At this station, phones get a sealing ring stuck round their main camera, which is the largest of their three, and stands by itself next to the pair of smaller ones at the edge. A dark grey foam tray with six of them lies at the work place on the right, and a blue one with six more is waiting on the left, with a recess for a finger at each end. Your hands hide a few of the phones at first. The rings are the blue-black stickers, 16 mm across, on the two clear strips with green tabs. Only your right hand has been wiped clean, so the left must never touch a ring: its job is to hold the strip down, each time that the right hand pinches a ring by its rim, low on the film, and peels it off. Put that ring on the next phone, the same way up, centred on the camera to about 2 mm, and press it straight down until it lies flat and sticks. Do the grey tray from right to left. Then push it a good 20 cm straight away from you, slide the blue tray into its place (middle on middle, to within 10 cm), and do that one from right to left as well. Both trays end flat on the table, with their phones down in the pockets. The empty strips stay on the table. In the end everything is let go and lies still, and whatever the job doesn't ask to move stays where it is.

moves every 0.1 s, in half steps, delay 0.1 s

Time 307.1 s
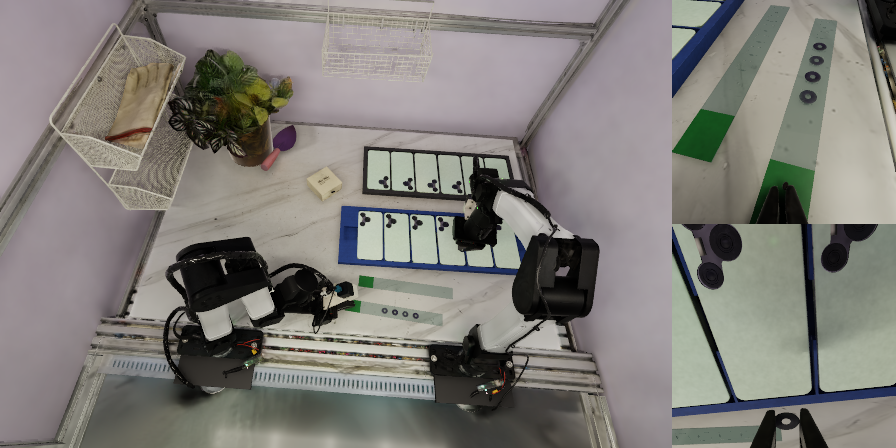C560 R592714358501600498598499481013 L516727321587549510510502401003

R551486581504494502500 L494510499
R546488572502494502500 L494510499
R535488549 L494510499
R528496533 L494510499
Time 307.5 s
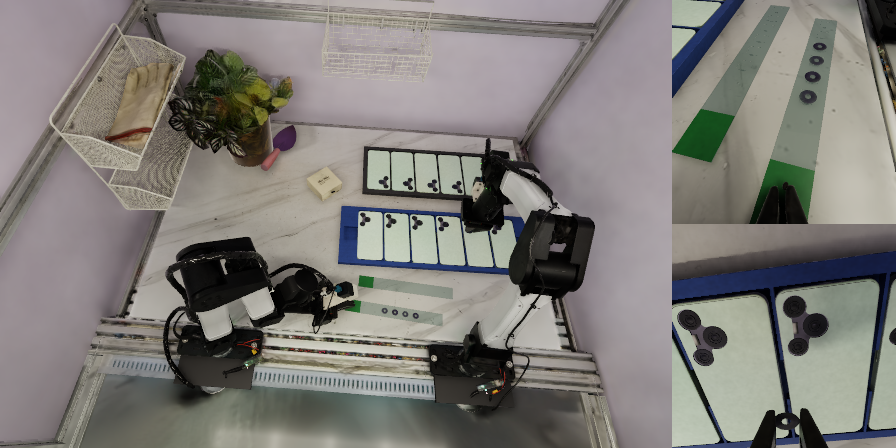C560 R599714371501600501598499482013 L516727321587549510510502401003

R525500526 L494510499
R523504526 L494510499
R521504524 L494510499
R518500520 L494510499
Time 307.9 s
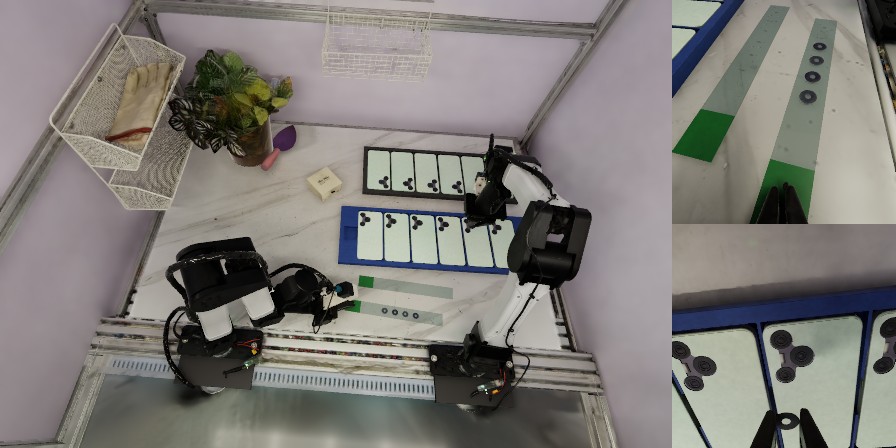C560 R602716375501600500599499483013 L516727321587549510510502401003

R516498518 L494510499
R516496520 L494510499
R516498520 L494510499
R516498520 L494510499
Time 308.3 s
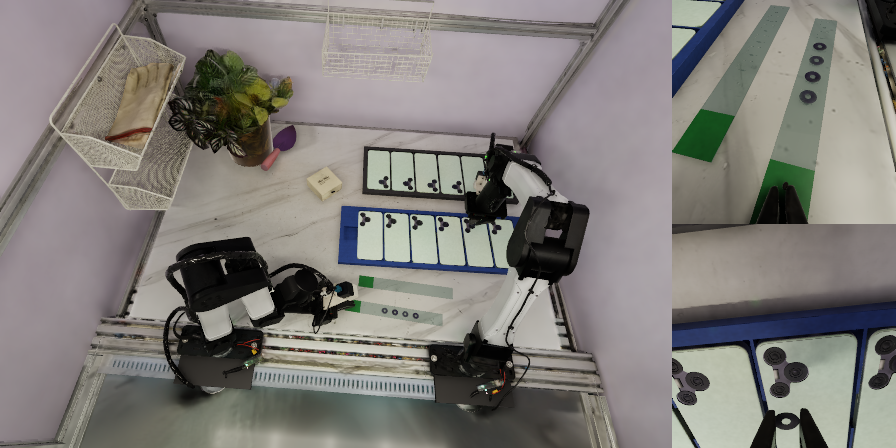C560 R603717377501600499599499483013 L516727321587549510510502401003

R516498516 L494510499
R511494513 L494510499
R509492509 L494510499
R509490509 L494510499
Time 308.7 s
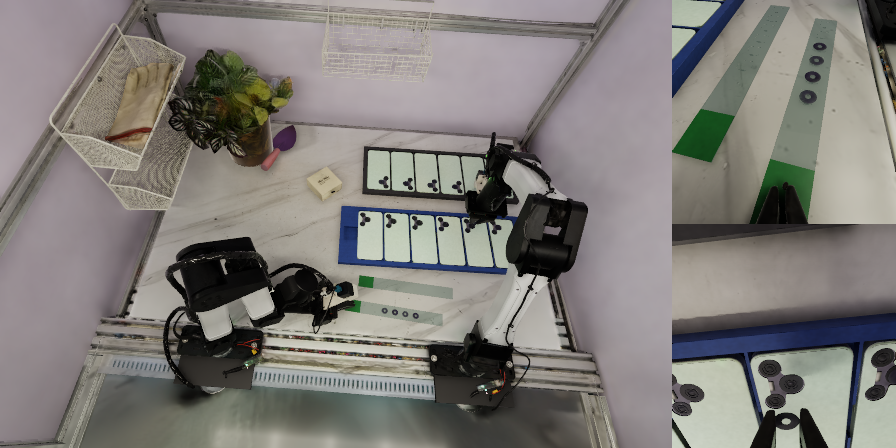C560 R604718378501600499599499483013 L516727321587549510510502401003

R509490509 L494510499
R507490509 L494510499
R505492506 L494510499
L494510499
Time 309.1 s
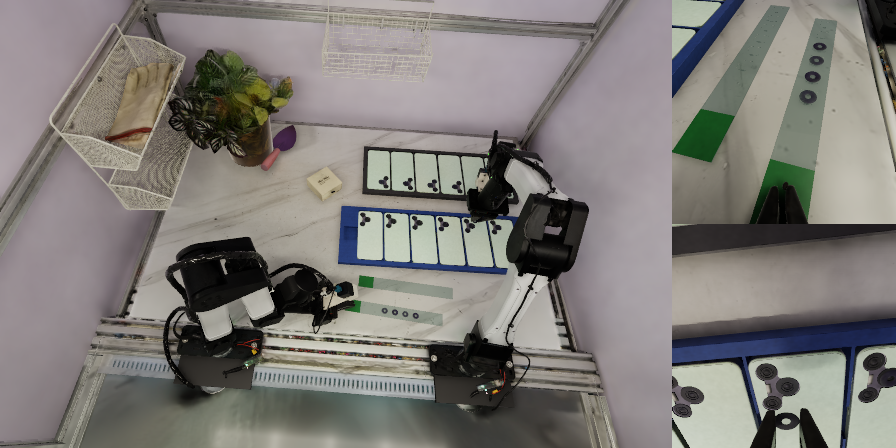C560 R605717380502600501599499483013 L516727321587549510510502401003

L494510499
L494510499
L494510499
L494510499
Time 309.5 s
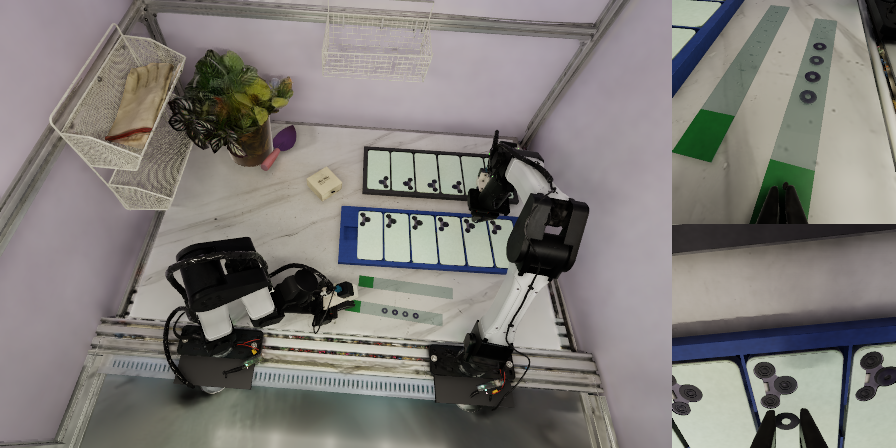C560 R605717379501600500599499484013 L516727321587549510510502401003

L494510499
L494510499
R500506502 L494510499
R500512502 L494510499
R500518502 L494510499
R498524502 L494510499
R498532500 L494510499
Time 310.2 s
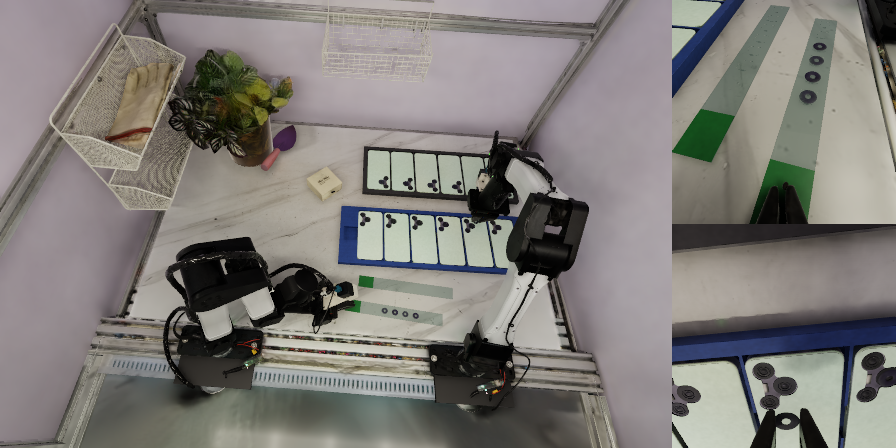C560 R605718379501600499599499484013 L516727321587549510510502401003

R498536498 L494510499
R498532496 L494510499
R498528496 L494510499
R498526498 L494510499
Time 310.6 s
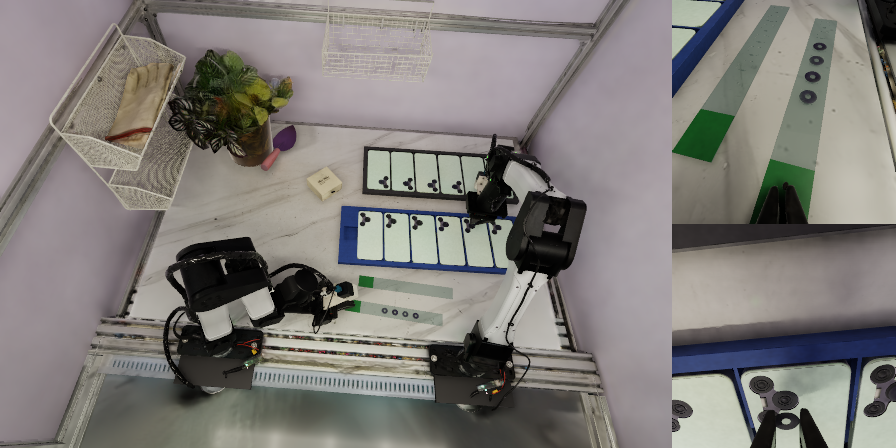C560 R605721379501600499599499484013 L516727321587549510510502401003

R498526496 L494510499
R498528496 L494510499
R498528496 L494510499
R498524498 L494510499
